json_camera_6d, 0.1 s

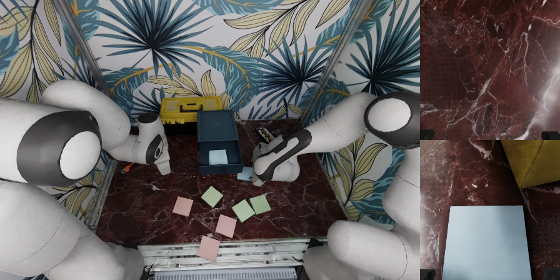R 211 154 951, -36 54 76, 16 -77 62, 78. L -220 98 877, -1 63 78, 39 72 -57, 78. Camera 872, 1 -63 -78
{"right": {"position": [0.211, 0.154, 0.951], "rotation": [-0.919, -0.344, -0.190, 0.159, -0.767, 0.621], "gripper": 0.078}, "left": {"position": [-0.220, 0.098, 0.877], "rotation": [0.920, -0.299, 0.254, 0.392, 0.720, -0.572], "gripper": 0.078}}

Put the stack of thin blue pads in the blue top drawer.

{"right": {"position": [0.210, 0.159, 0.954], "rotation": [-0.919, -0.344, -0.191, 0.158, -0.767, 0.622], "gripper": 0.078}, "left": {"position": [-0.220, 0.098, 0.876], "rotation": [0.920, -0.300, 0.253, 0.393, 0.721, -0.571], "gripper": 0.078}}
